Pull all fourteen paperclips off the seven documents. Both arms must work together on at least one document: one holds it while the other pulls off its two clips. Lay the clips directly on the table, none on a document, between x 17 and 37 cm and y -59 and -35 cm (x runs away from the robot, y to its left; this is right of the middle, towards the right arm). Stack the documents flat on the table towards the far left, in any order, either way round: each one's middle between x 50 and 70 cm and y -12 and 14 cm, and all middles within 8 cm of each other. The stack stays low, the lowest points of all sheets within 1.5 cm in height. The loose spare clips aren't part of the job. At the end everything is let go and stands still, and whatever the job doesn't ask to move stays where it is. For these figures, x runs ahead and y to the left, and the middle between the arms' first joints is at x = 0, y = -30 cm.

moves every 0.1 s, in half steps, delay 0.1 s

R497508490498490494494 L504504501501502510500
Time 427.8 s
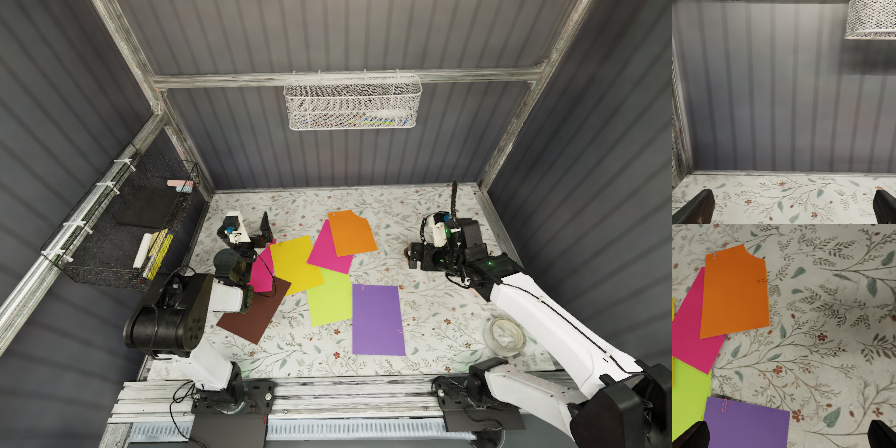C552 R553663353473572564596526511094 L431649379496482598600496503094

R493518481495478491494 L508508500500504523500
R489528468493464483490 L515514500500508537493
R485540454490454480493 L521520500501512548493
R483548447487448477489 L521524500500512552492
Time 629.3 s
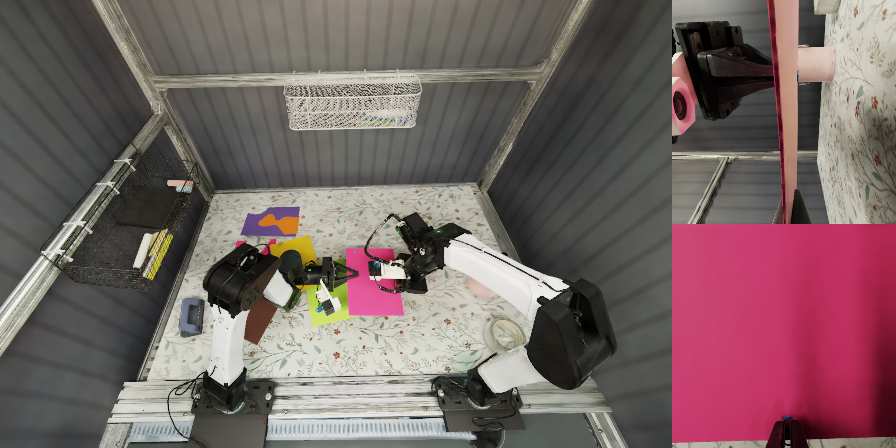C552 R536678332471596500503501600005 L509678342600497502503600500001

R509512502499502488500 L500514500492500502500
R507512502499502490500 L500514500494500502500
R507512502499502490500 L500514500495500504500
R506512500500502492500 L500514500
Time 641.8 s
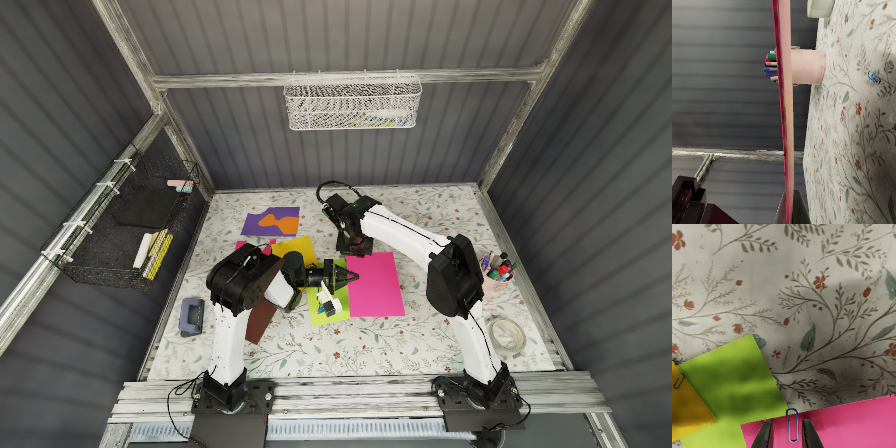C552 R508681364502598521599501483018 L510682342600500502500600492000

R508514490494498500500 L502484499510502497500
R506510490494498500500 L502482501512502497500
R506510490494498500500 L502482501512502497500
R506508490 L502482501512502497500
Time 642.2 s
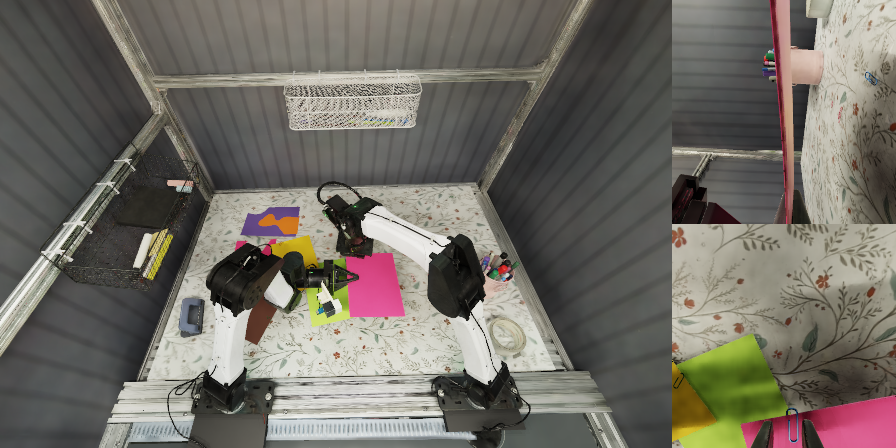C552 R508682364501598521599502484018 L509682342600501502499600491000

R506508492 L502482501511502495500
R506506492 L501482502511500495500
R504506493 L501482504509500495500
R507506494 L501482502509500495500
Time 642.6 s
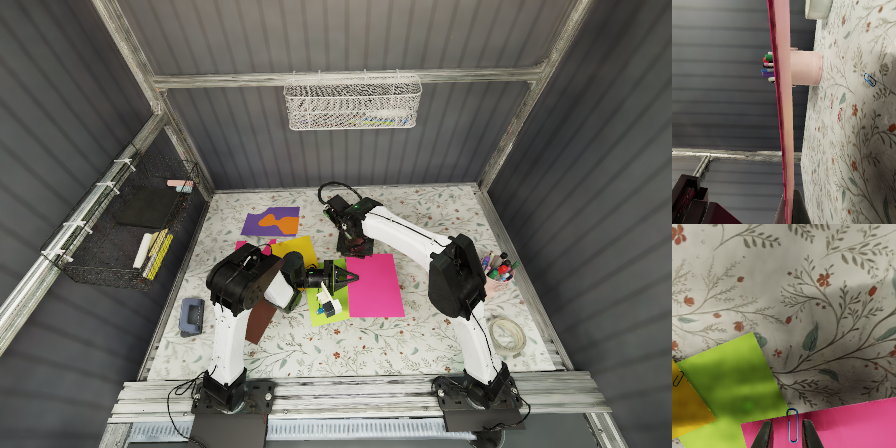C552 R508682363500598521599503485018 L509682341600501502499600492000

R507506494 L501482502509500495500
R507506494 L501482502509500495500
R507506494 L501482502509500495500
R507506494 L501482502509500495500
R507506494 L501482502509500495500
R507506494 L501482502509500495500
R507506494 L501482502509500495500
R507510494 L501484502509500495500
R507514494 L501484502509500495500
R505518495 L501484502509500495500
R505522495 L501484502509500495500
R505520495 L501484504509500495500
R505520495 L501482504511500495500
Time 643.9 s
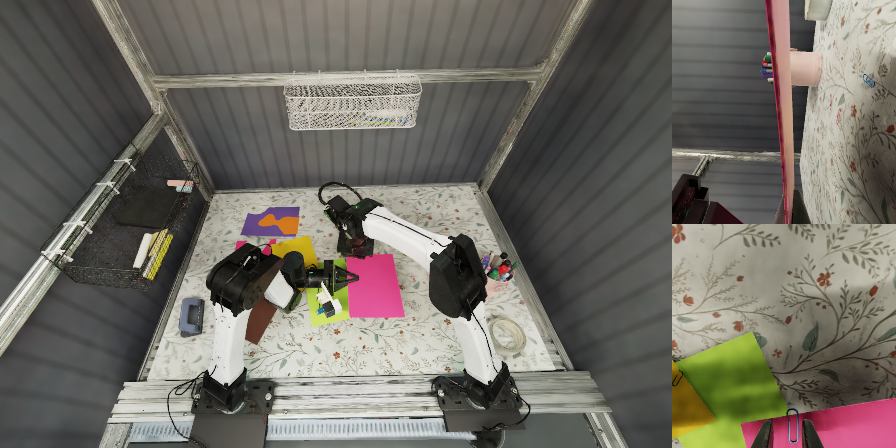C552 R508683363500598521599503485018 L509683341600501501499600491000

R505518495 L501480502511500495500
R505516495 L501480502511500495500
R504516493496500495500 L501480502511500495500
R504516493496502495500 L501480502511500495500
R504516493496500495500 L501482502511500495500
R504516493495502495500 L501482502511500495500
R504516493495502495500 L500482500511500495500
R504518493495502495500 L500482500511500495500
R504516493495500497500 L500482500511500495500
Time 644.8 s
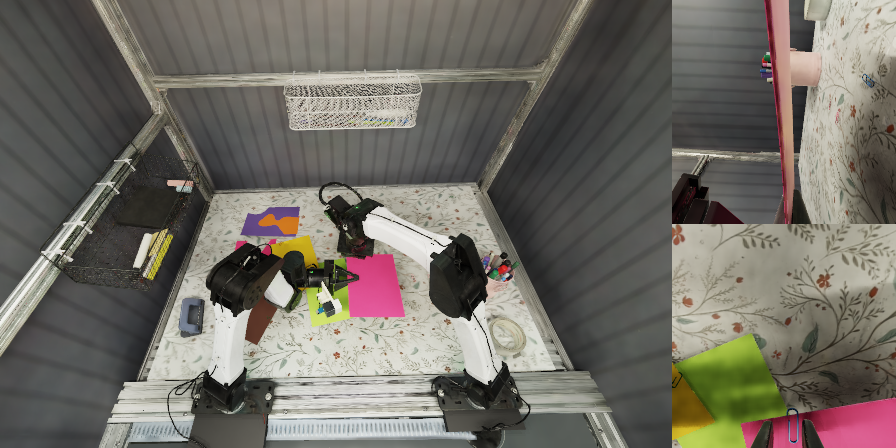C552 R508683364500598521599503485018 L510683341600501501499600490000

R502516493495500497500 L500482500513500494500
R502518491495500495500 L500482500513500494500
R504518493495500495500 L500484500511500495500
R504518493495502495500 L500484500511500495500
R504518493495502495500 L500484500511500495500
R502518493495500495500 L500484500511500495500
R504518491495500495500 L500484500511500495500
R502518491495500495500 L500484500511500495500
R502518491495500495500 L500484500511500495500
R504518493494502493500 L500484500511500495500
R506518492494502493500 L500484500511500495500
R508518492494502493495 L500484500511500495500
R508520492494502493495 L500484500511500495500
R506520490494502493493 L500484500511500495500
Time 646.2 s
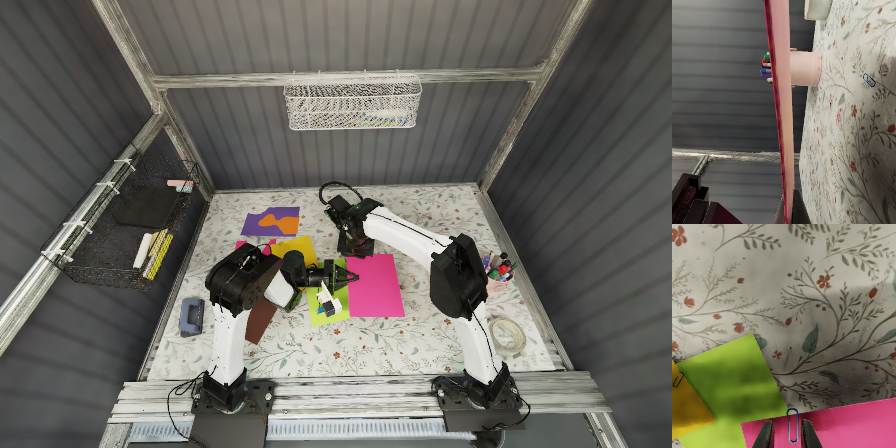C552 R508683364500598521599504485016 L510682342600501501499600491000

R506520490494500493494 L500484500511500495500
R506520490494500493495 L500484500511500495500
R506520490494502493500 L500484500511500495500
R506520490494502493500 L502484499511500495500
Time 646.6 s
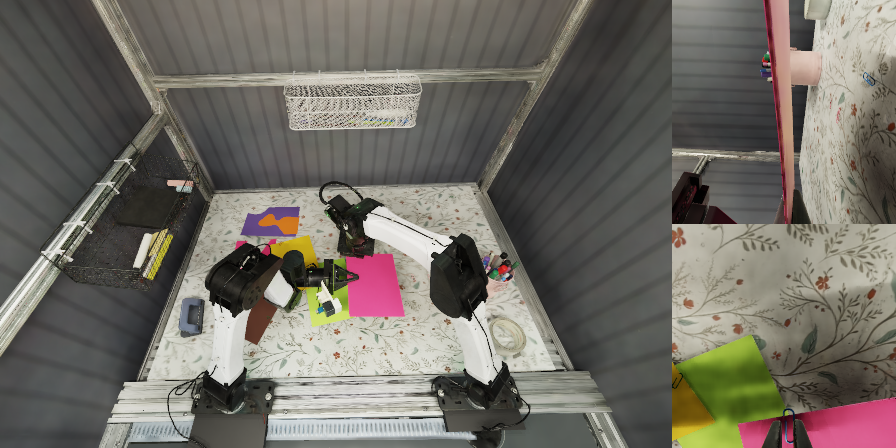C552 R508683364500598522599503485008 L509682342600502501499600491000

R506520490494502493500 L502484499511500495500
R506520492494502493500 L502484499511500495500
R506520492494502493500 L500484500511500495500
R506518492495502495495 L500484500511500495500
R506518492495502497495 L500484500511500495500
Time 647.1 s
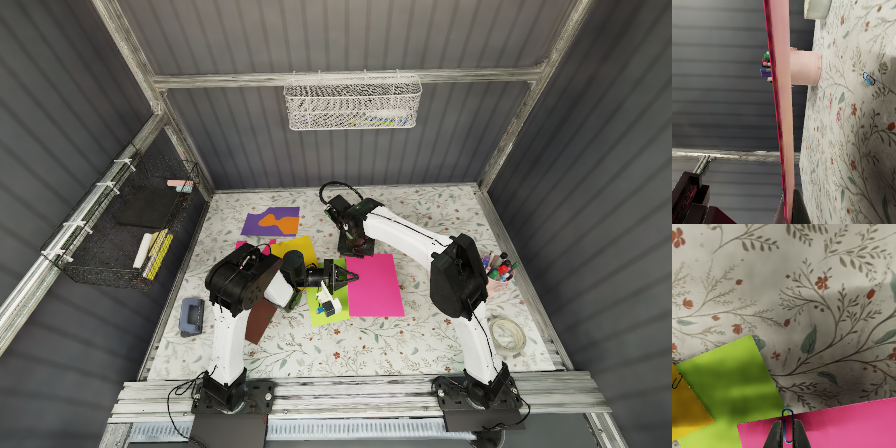C552 R508683364500598522599503485007 L509682342600502501499600491000

R506518490495502497495 L500484500511500495500
R504518491495500495495 L500484500509500495500
R503520489493500496495 L500484500509500495500
R504520491493500496506 L500486500509500495500
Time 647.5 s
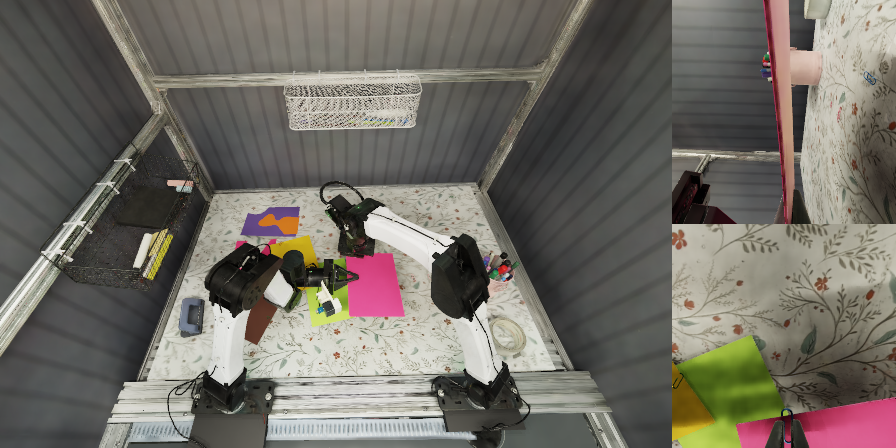C552 R509682364500598522599504485006 L509682342600502501499600492000

R504520491493500496500 L500486500509500495500
R504520491495500495500 L500486500509500495500
R504520491495500495500 L500486500509500495500
R504520491495500495500 L500486500509500495500
R504520491493502496500 L500486500509500495500
R504520491493502496500 L500486500509500495500
R504520491495502495500 L500486500509500495500
R504520491495500495500 L500486500509500495500
R504520491495502495500 L500486500509500495500
R504518493493502496500 L500486500509500495500
R505514495493502496500 L500486500509500495500
R504516501495502495500 L500486500509500495500
R506516507495500495500 L500486500509500495500
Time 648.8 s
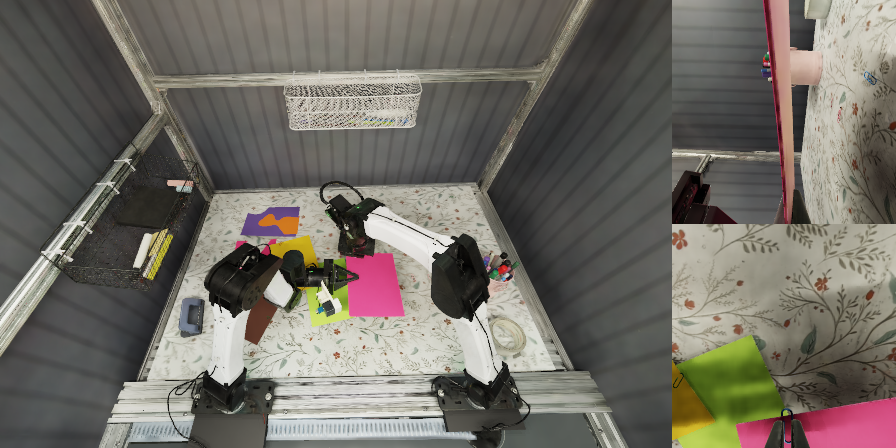C552 R509682364500598522599504485006 L509682342600501501499600492000

R507520517495500495500 L500490500507500496500
R508524523493502496500 L500492500507500496500
R508528531494502493500 L500494500507500496500
R512528536496504493500 L501494496507502496500
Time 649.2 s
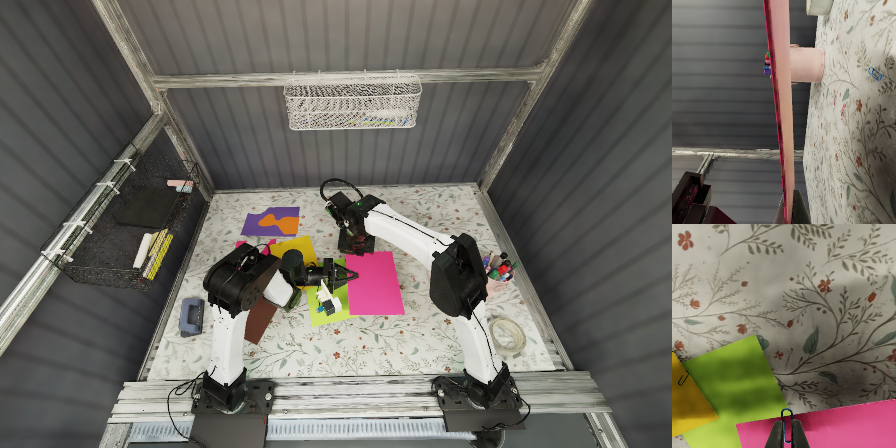C552 R508681365498598520599505486006 L509681343600501503499600493000

R515528533498504492500 L502494493507502496500
R518530536500504492500 L502492491507504496500
R521530540502506493500 L502492491507504496500
R521530546502506493500 L502492491507504496500
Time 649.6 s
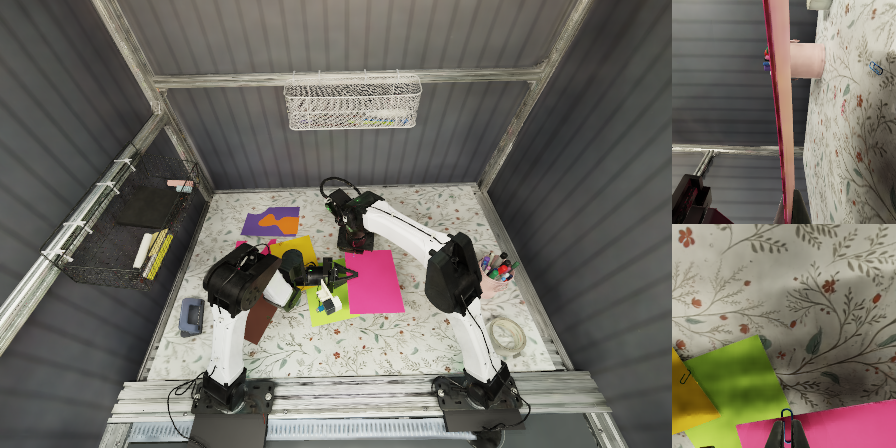C552 R508681366498599517599504487006 L509681343600501504499600493000

R521530546504506493500 L502492491507504496500
R523530552506506490500 L502492491507504496500
R524530556508508492500 L502492491507504496500
R523530560510508491500 L502492491509504495500
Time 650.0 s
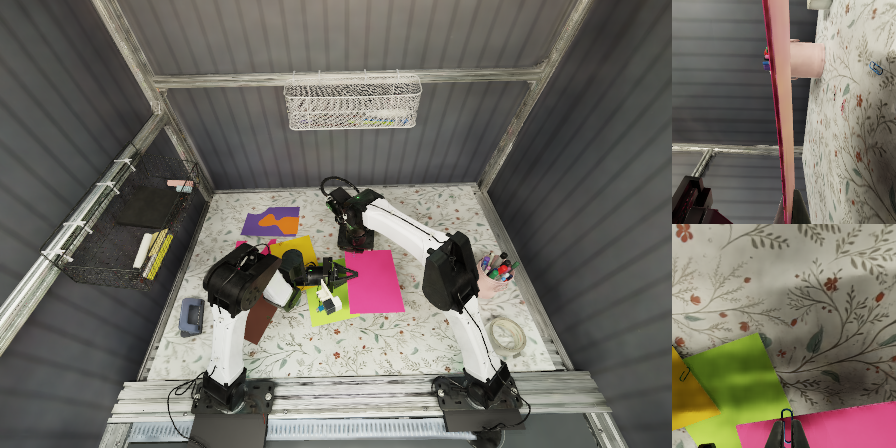C552 R508681366497599514599504488006 L509681343600501505499600492000

R523528560512508491500 L502492491509504495500
R522528558514508490500 L502490491509504495500
R524526558514510492500 L502488491509504495500
R524524558516510491500 L502486491511504495500
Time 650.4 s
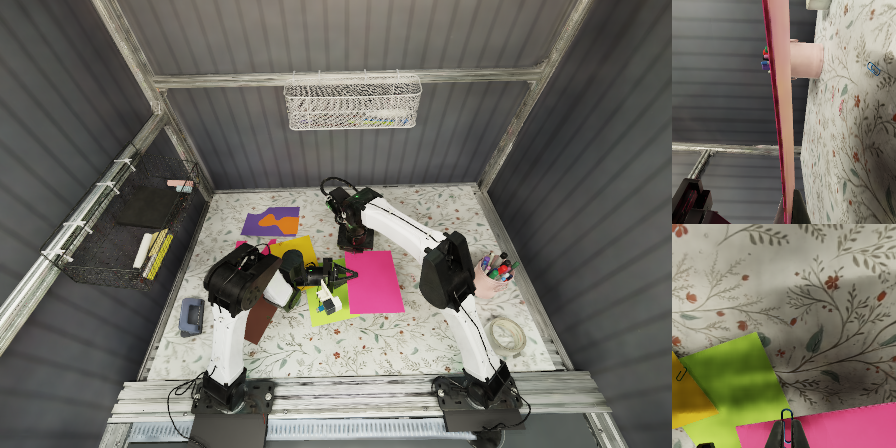C552 R507682366498599512599504489006 L509682343600502505499600492000

R524524558516510491500 L502486491511504495500
R524524558516510491500 L502486491511504495500
R522524558516510491500 L502486491511504495500
R523524560516510491500 L500486494511504495500
R523522560517510493500 L500486494511504495500
R521522561517510493500 L500486494511502495500
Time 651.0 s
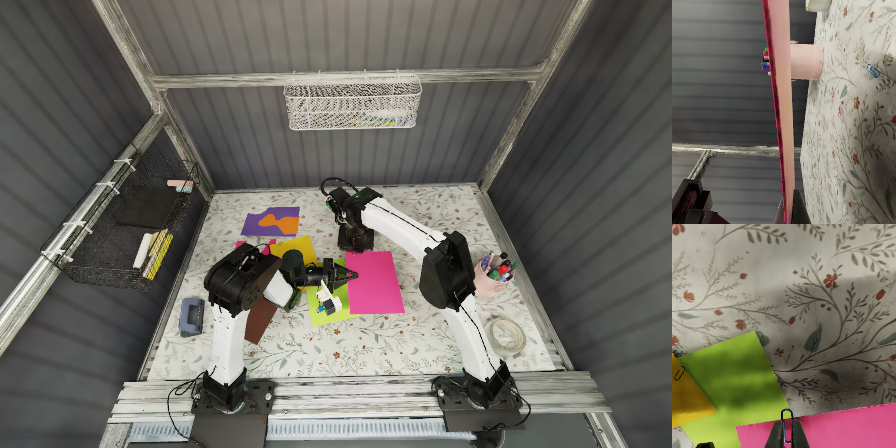C552 R508682366498599511599503488006 L509682343600502504499600491000

R521522561517510493500 L501484496511502495500
R521522563519510493500 L499484496511502495500
R519522563519510493500 L499484498511502495500
R500500500500500500500 L499484498511500495500
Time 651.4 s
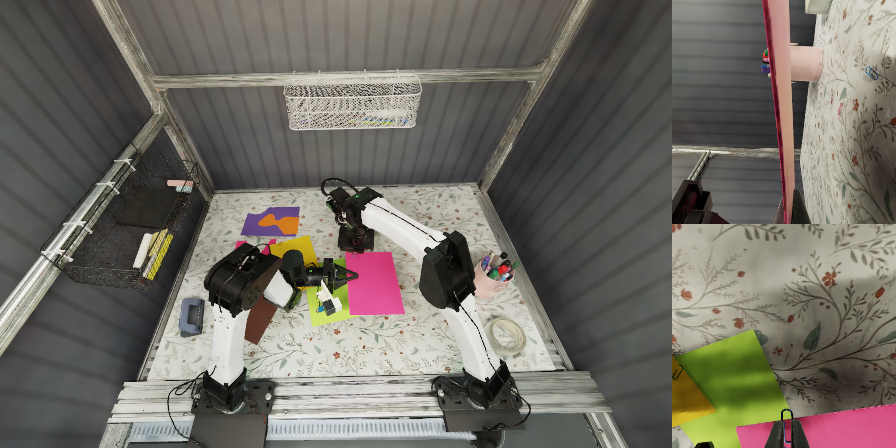C552 R508682365498599510599503488006 L509682343600502503499600491000

L500484500511500495500
R499500504 L501484502511498495500
R497500513 L499482511511494495500
R496500516507500502500 L499484513511492495500
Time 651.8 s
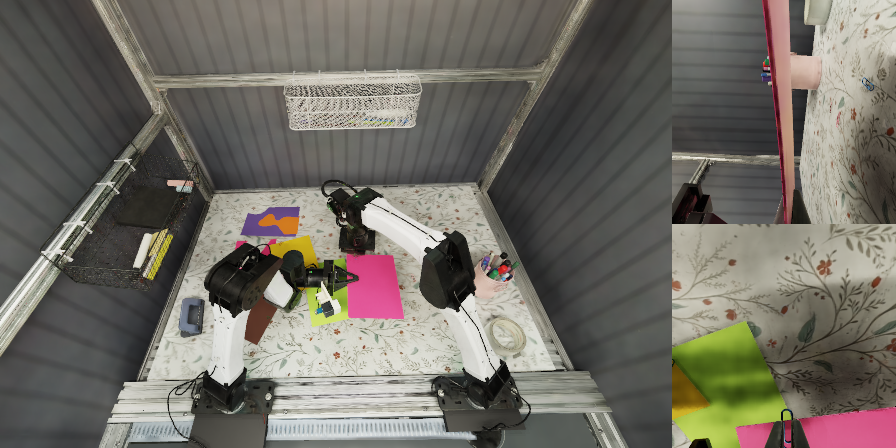C552 R509683363499600507599501488006 L509682341600501499499600491000

R495500518507500502500 L498484515511492495500
R495500518507500502500 L498484515511492495500
R493500519509502502500 L498484515511492495500
R493500519509502502500 L498482515511492495500
R493496521515502500500 L498482515511492495500
R494492522521504500500 L498484515511494493500
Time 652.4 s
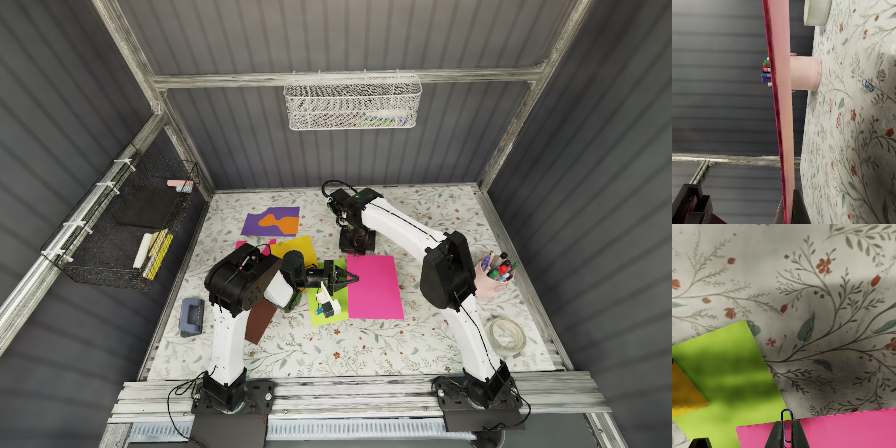C552 R509683363499600507599502489006 L509682341600501499499600492000

R494490522525506499500 L499482513509494493500
R497486526528508496500 L499482511509496493500
R498484530531508493500 L498484509509496495500
R500484529531510493500 L498486507507496496500
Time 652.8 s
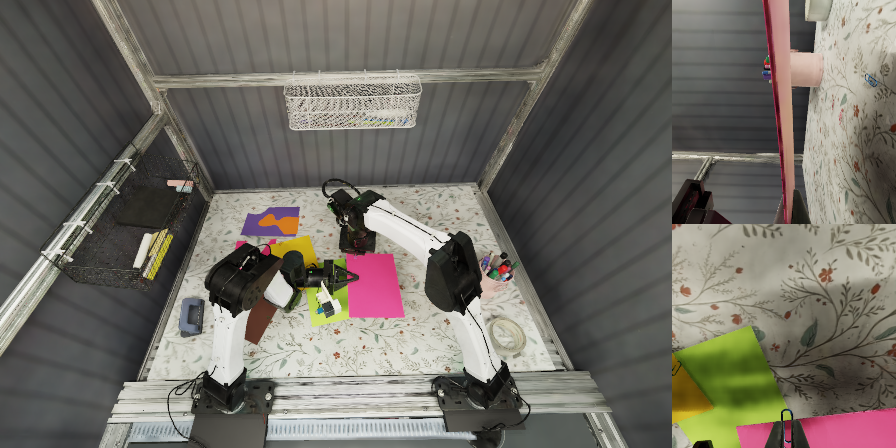C552 R509682364498599513599503489006 L509682341600501501499600493000

R500484529533510493500 L500488506505498496500
R502482529533512493500 L499488504505498496500
R501484527528510495500 L499490502
R501486527522510496500 L499490502
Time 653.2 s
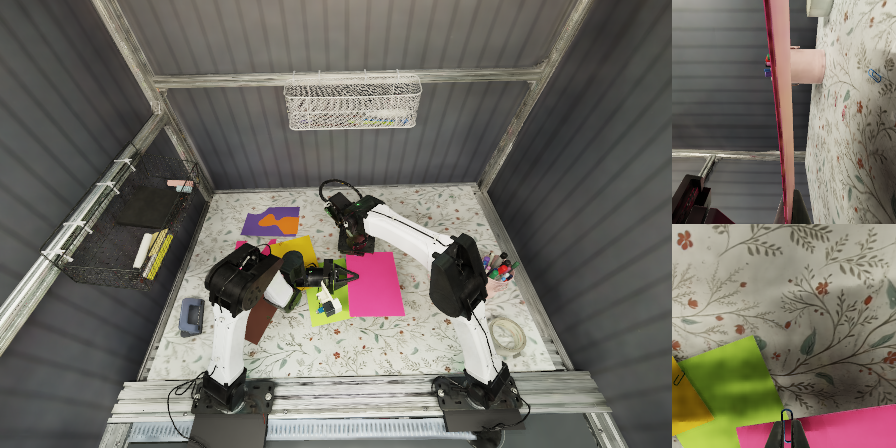C552 R508681365500597523599502488006 L509681342600500502500600495000

R502488524516508498500 L500492500
R502490524516508498500 L499492498
R502490522514508496500 L501492498
R502490522514508496500 L499492498
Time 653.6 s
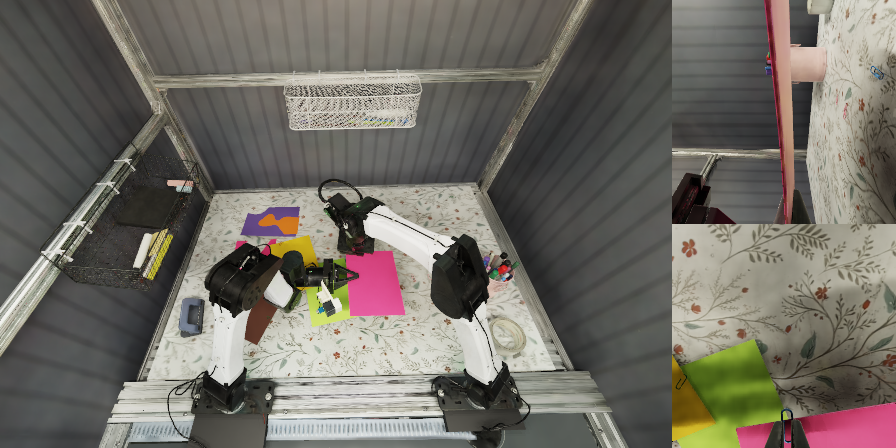C552 R508680365501597525599502487006 L509681342600500503500600495000

R502490522514508496500 L499492498
R501490520512506497500 L499494498
R499492519510504499500 L501494496
R500494515508504500500 L501494496
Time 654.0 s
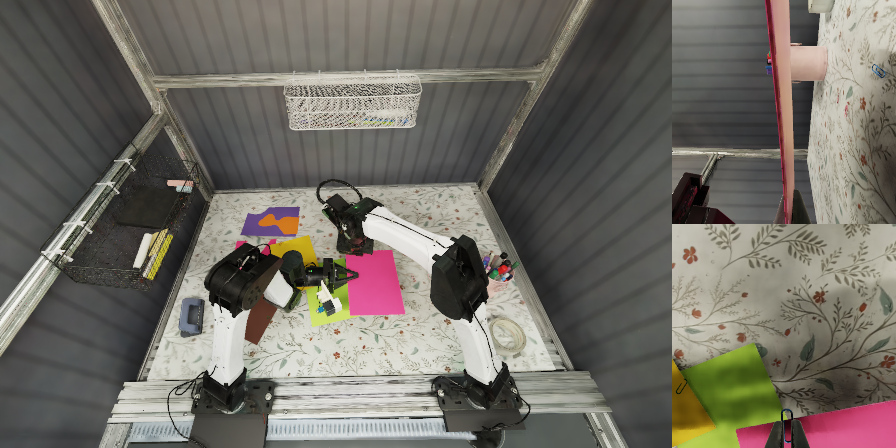C552 R508680366503596528599501486006 L509681343600500503501600496000

R499496513 L501496496
R500498508 L501498496
R499500504 L501498496
L501500496
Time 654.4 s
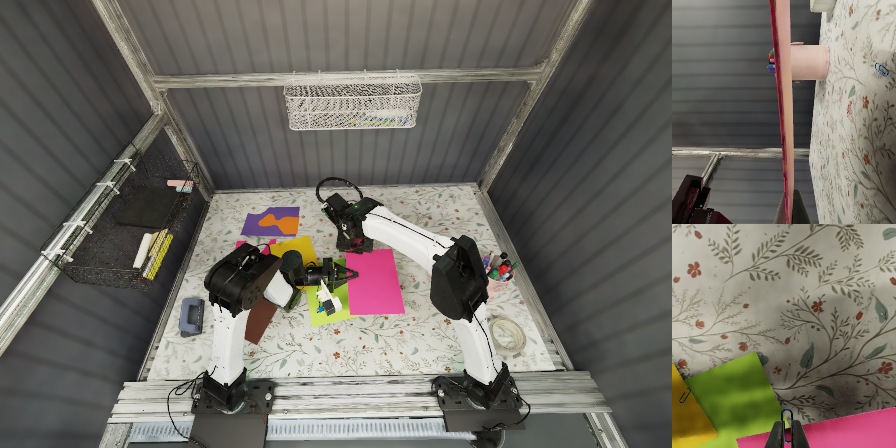C552 R508679367504595531599501484006 L509680343600499503501600496000

L501500496
L501500496
L501500496
L501500496
L501500496
L501500496
R500502506
R499502513
R501502520
R502504524
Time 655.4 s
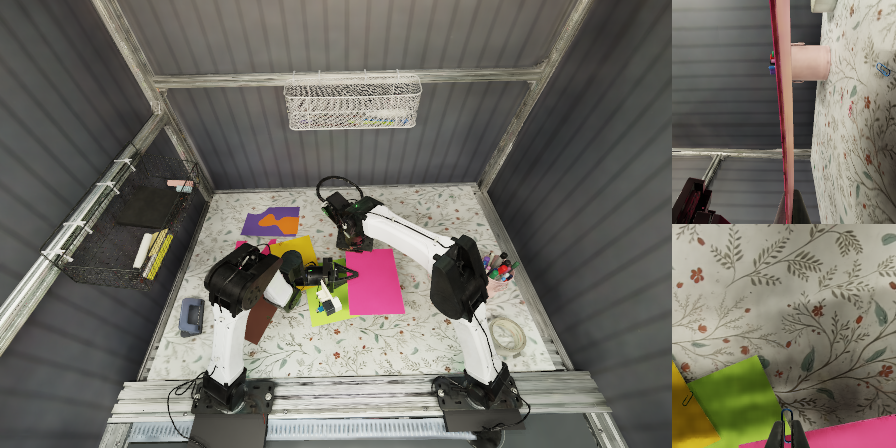C552 R508678369503595532599502483006 L509680343600499503502600497000

R505508528
R506508529494496500500 L501506502
R517492524496492499500 L495530514479492508500
R526480518496488501500 L493542521474490509500
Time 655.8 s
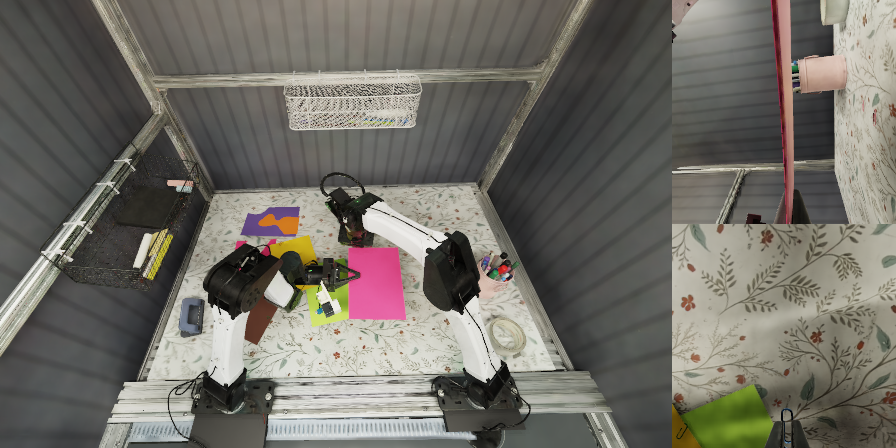C552 R510682376505595532598501481006 L510674339600494496507599510000

R549476503494482502500 L495546520470490512500
R565478495495478504500 L497546518468492513500
R576474483495474505500 L496546516470494512500
R574452484500472508500 L497546511470496512500
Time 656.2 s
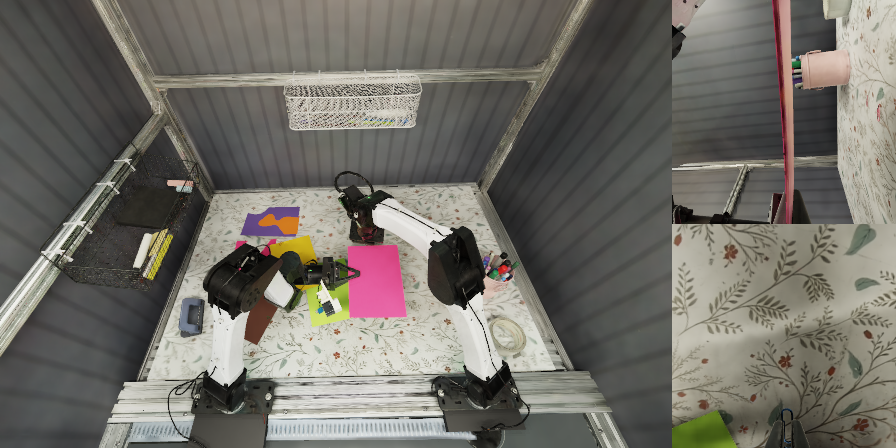C552 R521687379508596528599497484006 L510674341600493499507599510000

R564438493506470513500 L500546506472498512500
R562442493506468513500 L499542504474498511500
R532452489505474511500 L501534502480500510500
R530462475503474510500 L473522501486498508500
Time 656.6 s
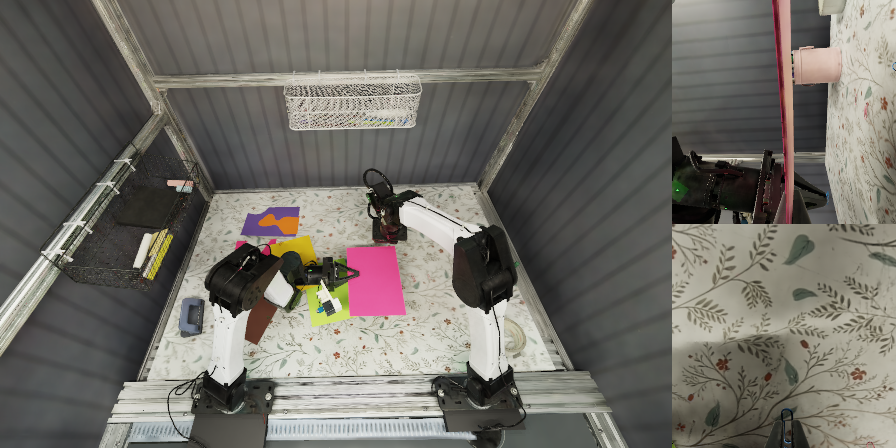C552 R537685379505596528600498492006 L510677342600495501505600503000

R534468464503472510500 L448514500489494507500
R532468456503472510500 L441506497493494506500
R526468445505478511500 L433492491499494504500
R516474438507480511500 L429478490507498502500
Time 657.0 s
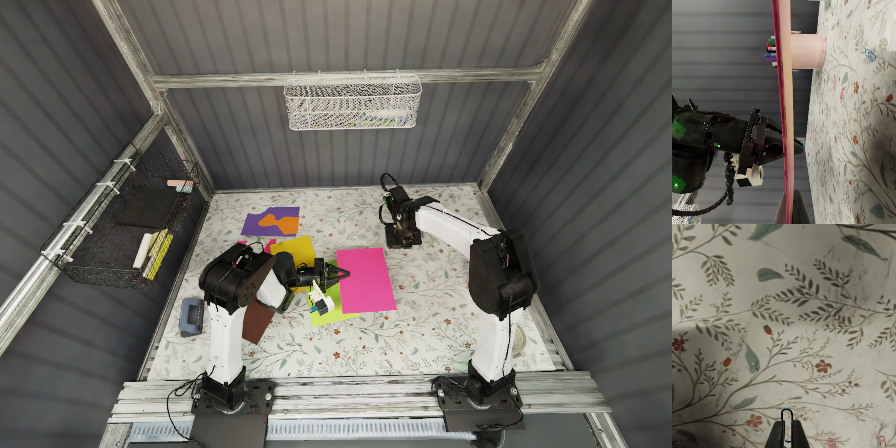C552 R546687375503597526600497500006 L502681344600500509501600494000

R506480424507482511500 L423476490509498502500
R499484421507482511500 L429482497507494502500
R497486422507484511500 L437486499505492503500
R499488419507486511500 L442488501504492505500
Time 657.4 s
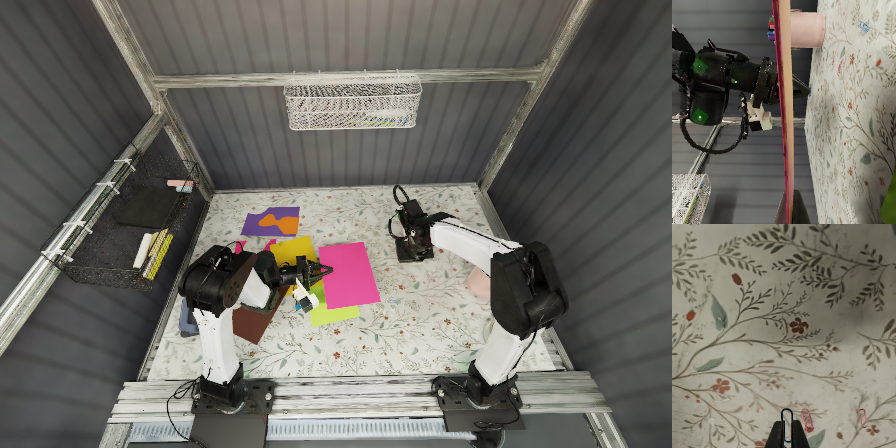C552 R551690363501597526600497505006 L489680347599501517500600494000

R490482442507488511500 L462488496505496503500
R489486443507486511500 L464490506503492503500
R487494439507484511500 L464496512501486504500
R492502425503484510500 L460496519499480504500
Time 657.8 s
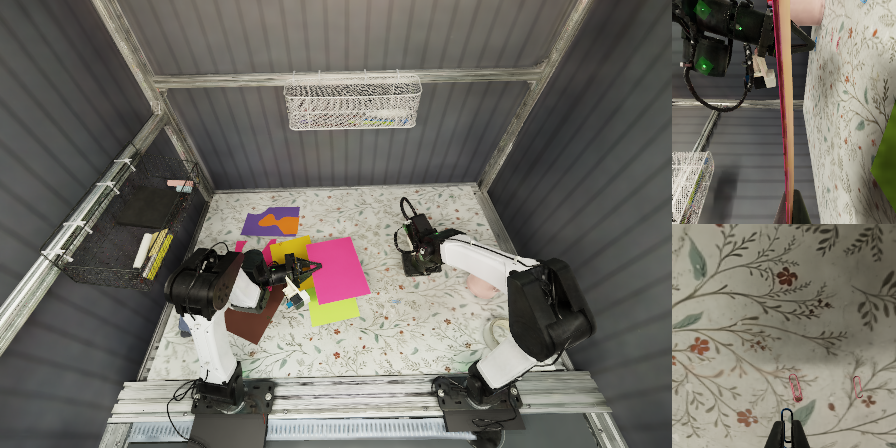C552 R555693353500596527600498507006 L481679350597503525499600494000

R492504425503480510500 L450494538500470506500
R490506432505476511500 L449496549500464506500
R484500450505478511500 L461496540500472506500
R483500459503478510500 L458496545500470506500
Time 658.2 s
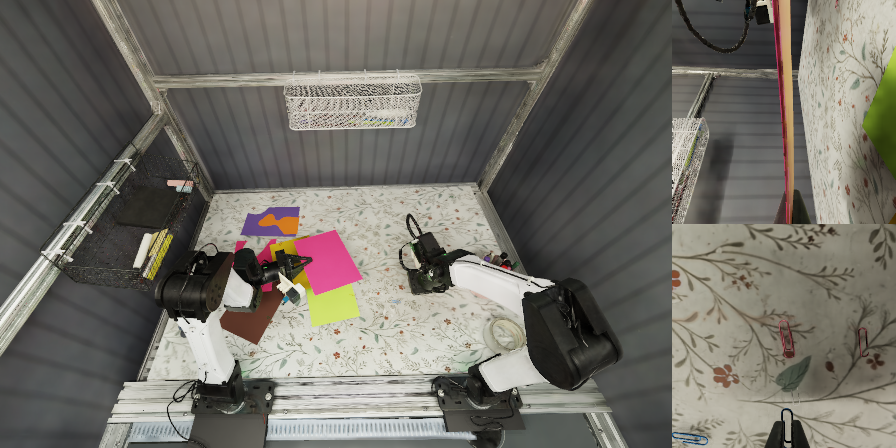C552 R558697341499597526599498512006 L473680357591506540498600491000

R479498468505478511500 L455494554500466508500
R481496470503482510500 L461488546504472507500
R483496467503482510500 L456488551504468507500
R482494472503482510500 L451488557502466508500
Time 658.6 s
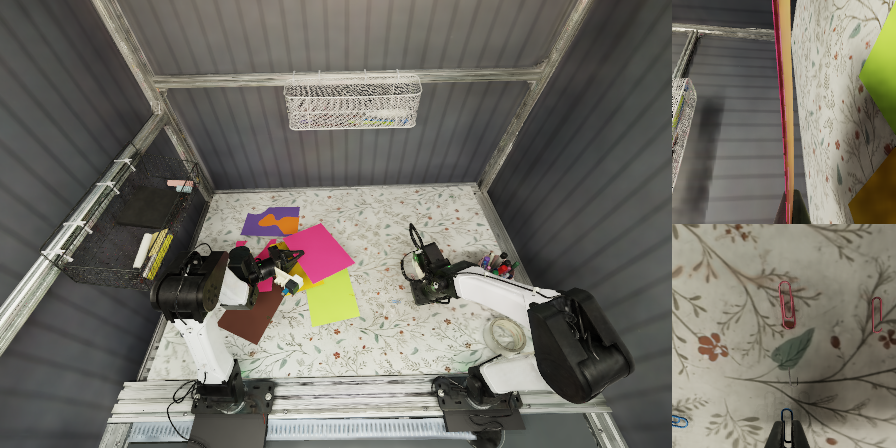C552 R559700337498596526599498517006 L467682364583510555497599487000

R480494474503484510500 L461488548504472507500
R480498474501484510500 L455486554502468508500
R482500478503484510500 L451490557502464508500
R482498478503486510500 L459488547502470508500
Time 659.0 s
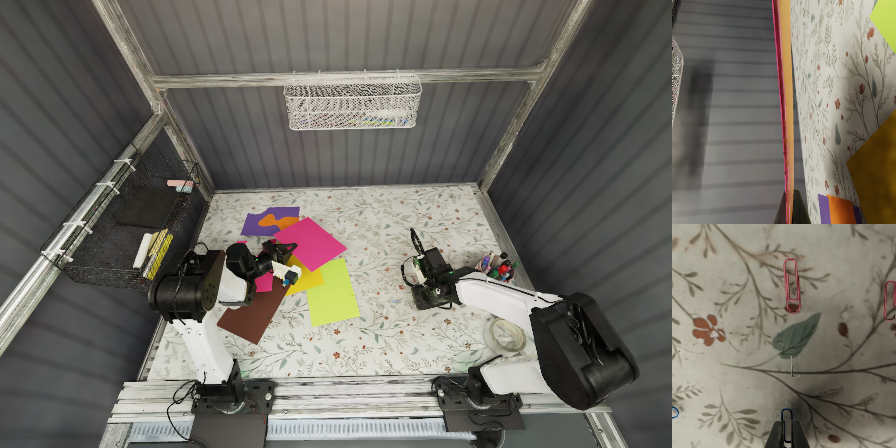C552 R559703334497596526598498521006 L460683372572514568496599484000

R481500484503488510500 L452488553502468508500
R479502491503490510500 L447492558500464506500
R477500492503490510500 L457490549500470506500
R480500487500492508500 L452494553497466505500
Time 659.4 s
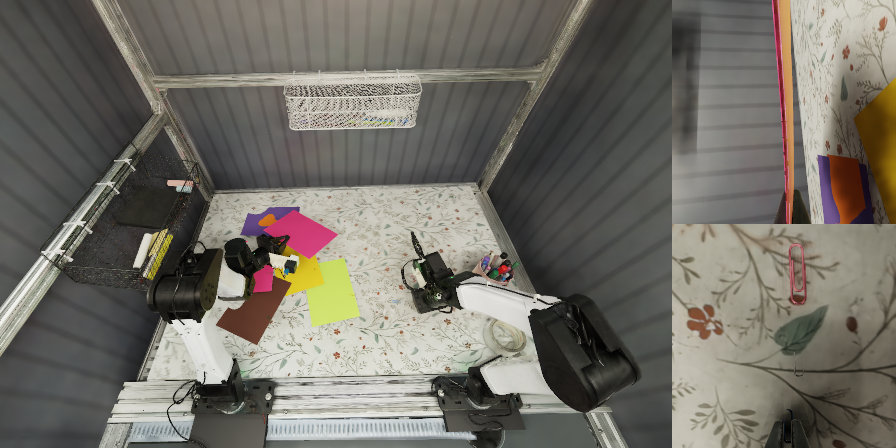C552 R559704334496596528597498522006 L453682381559516579496598483000

R481500484498492507500 L449504556495464505500
R483500482496492507500 L457502547497470503500
R482500480496492507500 L452506551495466505500
R482500480495492505500 L446510554493462504500
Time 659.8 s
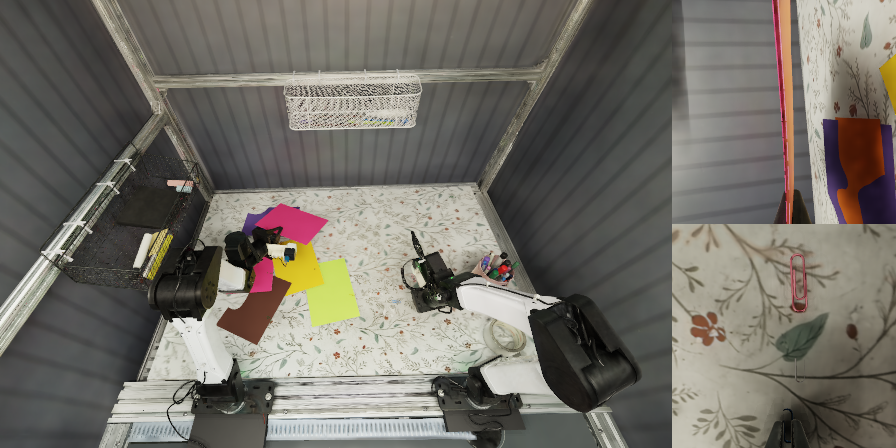C552 R559704334495595529597498522006 L446682389544519588496598481000

R484500480495492505500 L454504546495470504500
R486500481493494506500 L452504551495466505500
R494500485495496504500 L448508554493464506500
R499500488 L456506545495470505500
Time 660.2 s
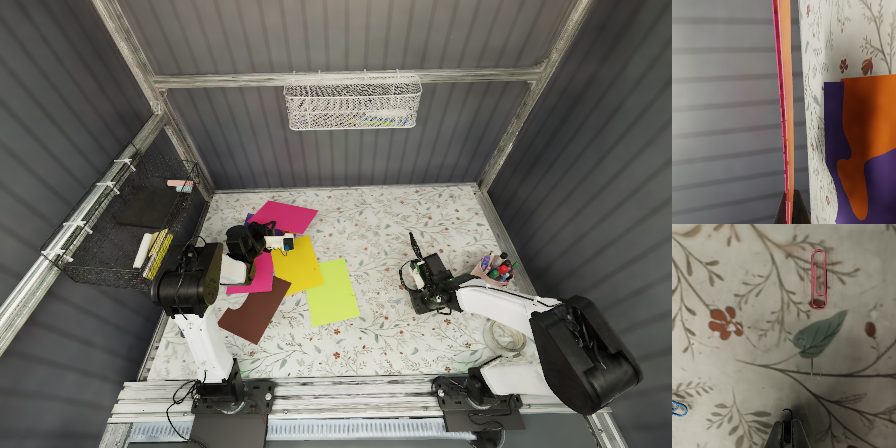C552 R557704333492595529597501525006 L438683397528522594497597478000

R502500491 L457514541495470504500
R503500495 L459522532495472504500
R503500497 L470520527495478504500
R504500499 L474520520497482503500
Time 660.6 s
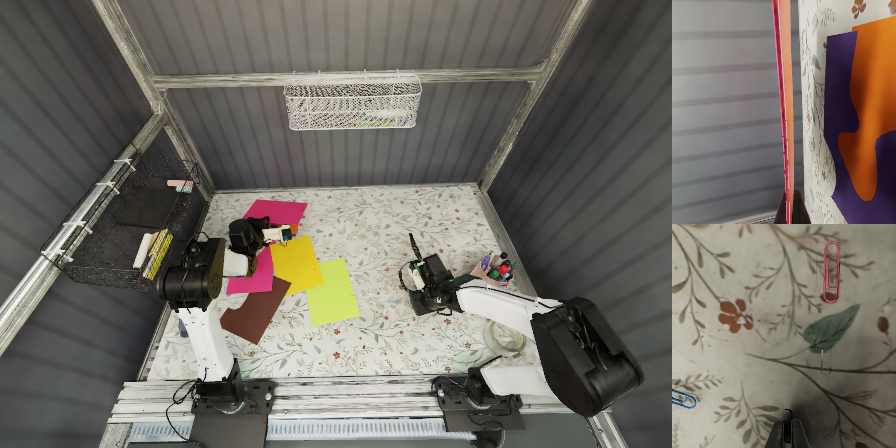C552 R556704332490596528597502526006 L431686404512526596498597474000

R504500499 L479518514498486501500
R504500501 L483518513498490501500
R504500501 L486518510500492500500
R504500501 L488510508502494499500
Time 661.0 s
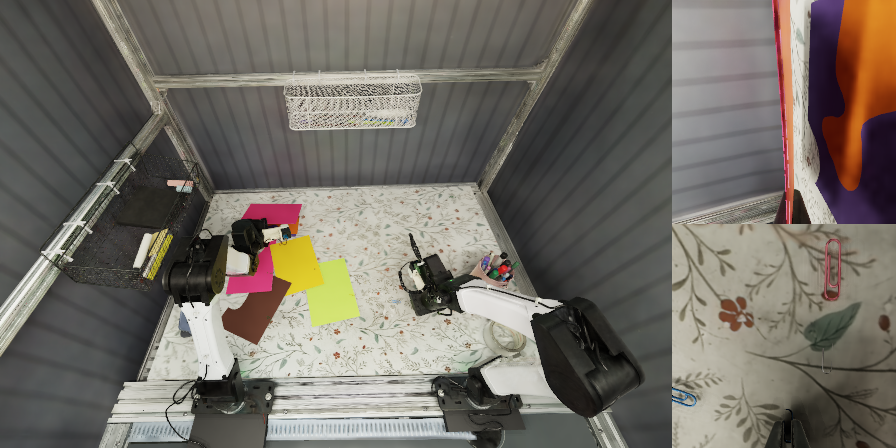C552 R556704332490596527596502526006 L427691406504529596500596471000

L490504509502496501500
L490500509504496501500
L491496511506496500500
L492498510
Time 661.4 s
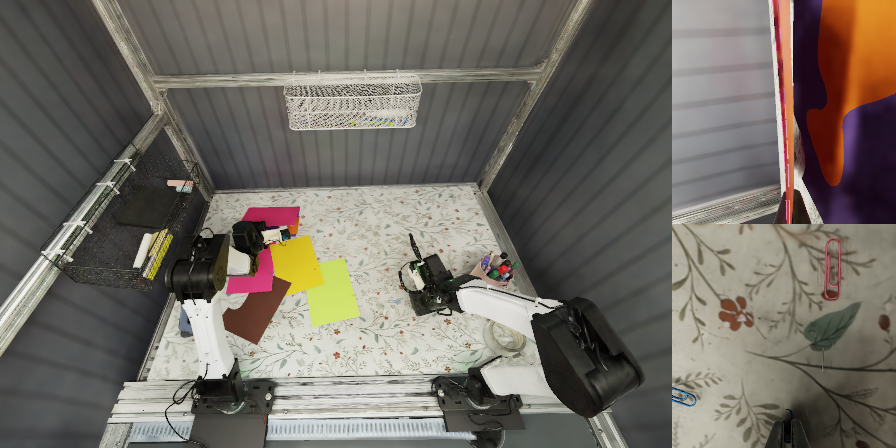C552 R556704332490596527596502526006 L425695406500532595501595468000

L494496510506498500500
L496494507
L499494504
L501494504
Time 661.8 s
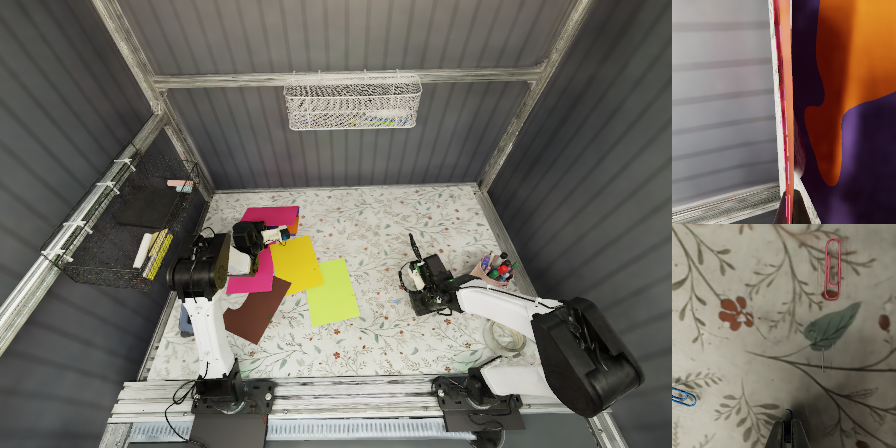C552 R556704332490596527596502526006 L424695407499531595501595469000

L499494504
L501494504
L501494504
L501494504
L501492504
L501492502
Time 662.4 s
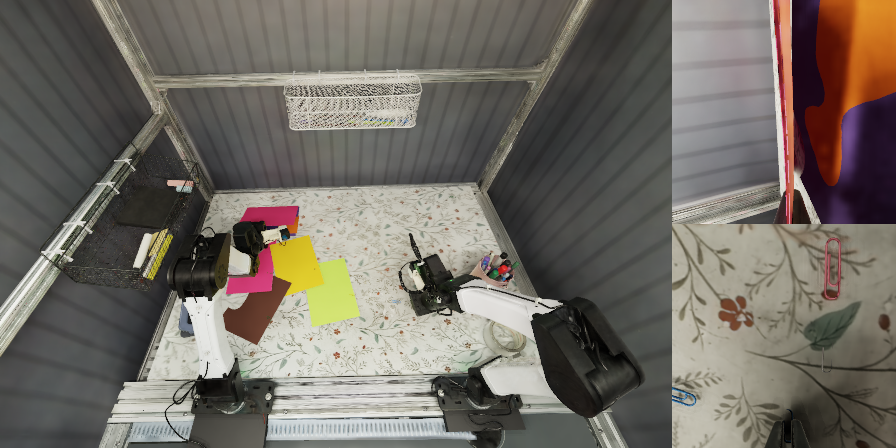C552 R556704332490596527596502526006 L424695407499530595501595470000

L501494502
L501494502
L502494501
L502496501
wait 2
R501500502500500500514 L502498499500500500524
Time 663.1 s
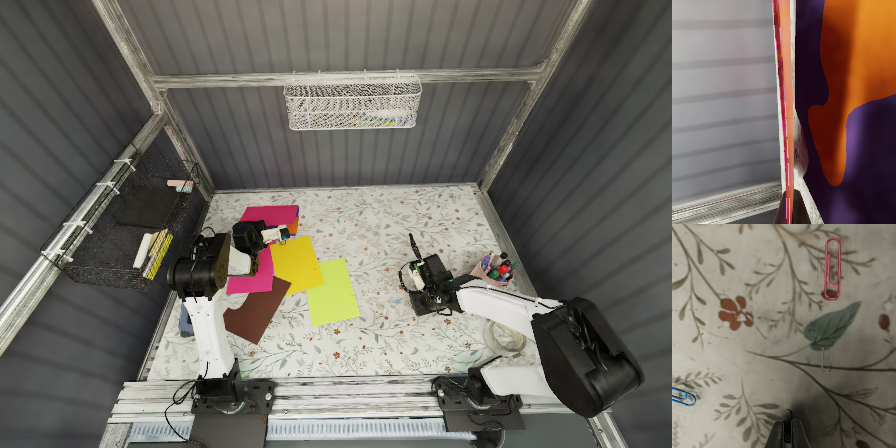C552 R556704332490596527596502526006 L424695407499530596501596471000

R501500502500500500511 L502498499500500500524
R501500502500500500506 L502498499500500500517
hold
hold
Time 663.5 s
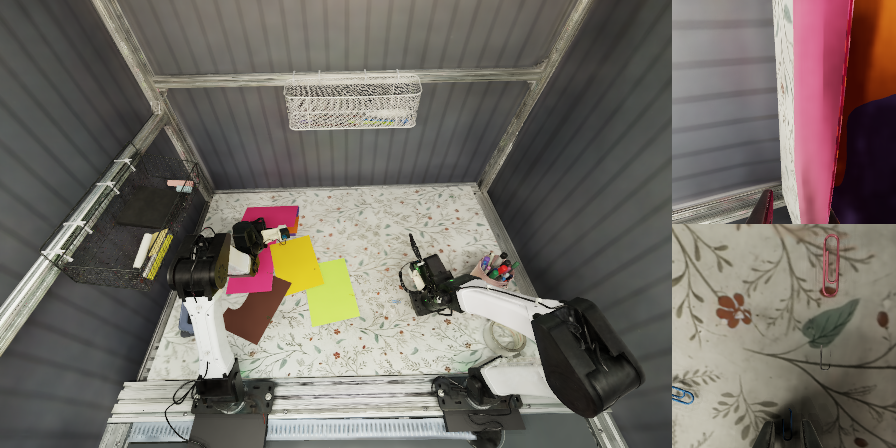C552 R557704332491596527596502526017 L424695407499529596501596471024

R497500503
R497500503
L500506494488502501500
L501512487477502500500
R492472502501496502500 L501518481467500501500
R488446503500492500500 L500512479461500500500
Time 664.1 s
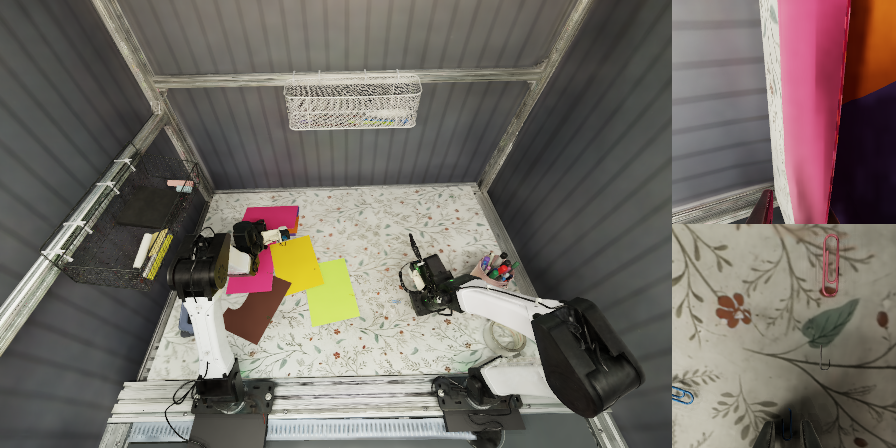C552 R557704331491596527596502526017 L424697406499535594501594465024

R471432506500478500500 L501506473465500499500
R452424515504466501500 L501510465467500501500
R455448508502454501500 L501516450473500499500
R465470501498450501500 L501516444477500500500
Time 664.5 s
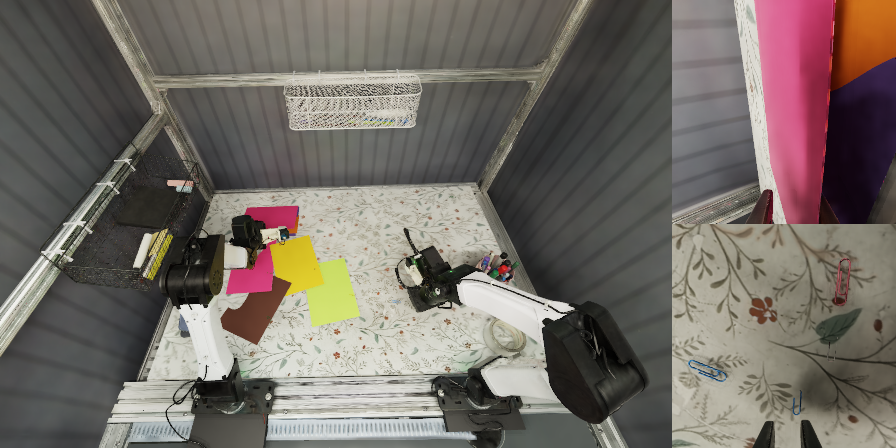C552 R554696332491597524593500536017 L424697404498548588502588452024

R477486498496448499500 L501494437482502501500
R473490501496446501500 L502470439485502500500
R472488505499446502500 L507438448498506501512
R471486508501446504500 L511420458508512500512
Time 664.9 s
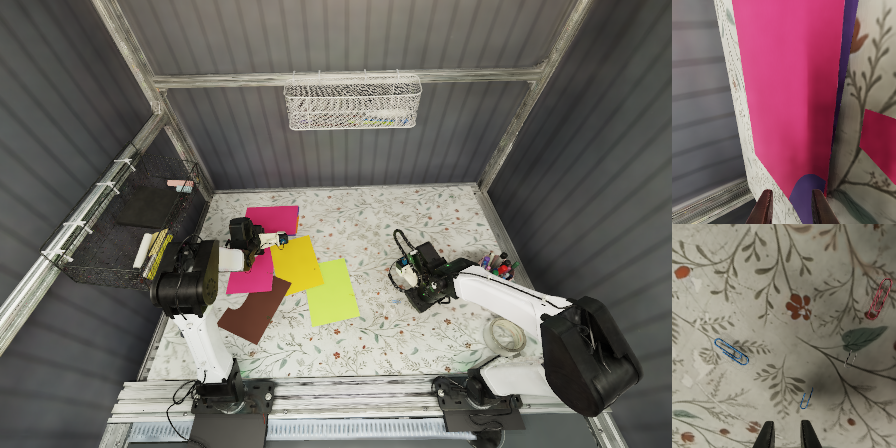C552 R552696331490598518582498557017 L424695396498554584501584446026

R474486509502458506500 L511442466508512500506
R472486510502456506500 L515460471510516499511
R472486510500454506500 L517470472514518498511
R469486508500448506500 L515480477510516497506
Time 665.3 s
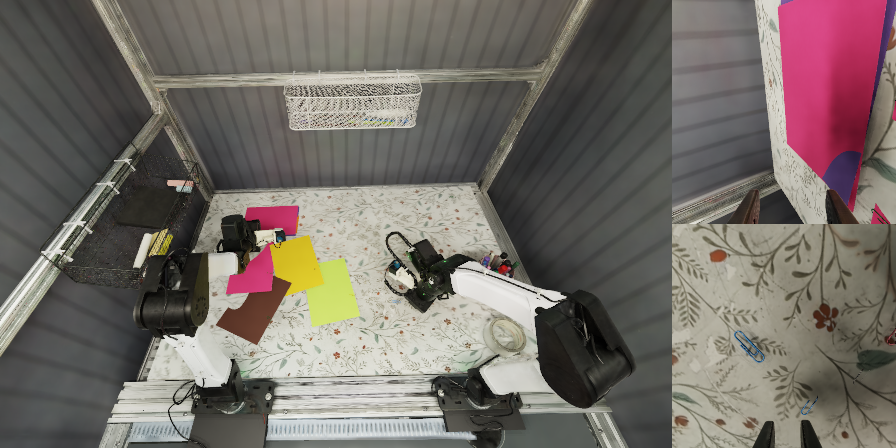C552 R550695331489598514568498573017 L425685393502547588499588453043

R469486508500446506500 L511478487510512497500
R471486506497444505500 L507476496508508500500
R471488506497444505500 L505484495506506498500
R468490505497444505500 L504490493
